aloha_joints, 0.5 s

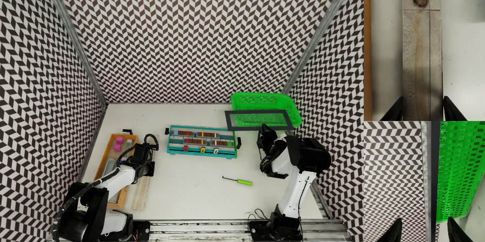R joints -11 118 30 87 -10 90, 452 -353 107, 100 0 -4, -4 0 -100, 52. L joints -15 74 29 -16 -4 -9, 271 245 36, 47 -4 -88, -10 -100 0, 46. Camera -129 80 883, 63 -1 -77, -1 -100 1
[-0.266, 1.298, 0.502, -0.282, -0.075, -0.160, 0.50, -0.184, 2.067, 0.531, 1.510, -0.179, 1.567, 0.56]

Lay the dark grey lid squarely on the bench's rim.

[-0.266, 1.298, 0.502, -0.282, -0.075, -0.160, 0.37, -0.170, 2.067, 0.531, 1.502, -0.159, 1.570, 0.57]
